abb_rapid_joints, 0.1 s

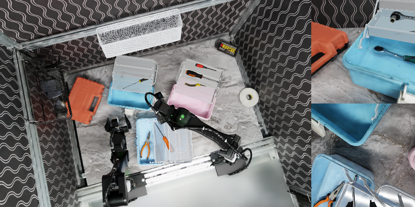R joints 45 115 114 -67 1 35, 333 25 200, 28 25 -93, 20 -96 -20, 16. L joints -8 91 19 51 -6 -1, 381 271 91, 94 -2 -35, -3 -100 -3, 93. Camera 212 85 1246, 17 -4 -98, -26 -97 0
T_ROB_R: MoveAbsJ [45.2,114.7,114.3,-67.2,1.1,35.1], vmax, fine, tool0;
T_ROB_R: g_MoveTo 16.2;
T_ROB_L: MoveAbsJ [-8.0,90.7,18.9,50.8,-5.8,-1.0], vmax, fine, tool0;
T_ROB_L: g_MoveTo 93.2;

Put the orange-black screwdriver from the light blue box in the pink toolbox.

T_ROB_R: MoveAbsJ [49.3,119.3,120.8,-76.1,0.2,36.5], vmax, fine, tool0;
T_ROB_R: g_MoveTo 14.7;
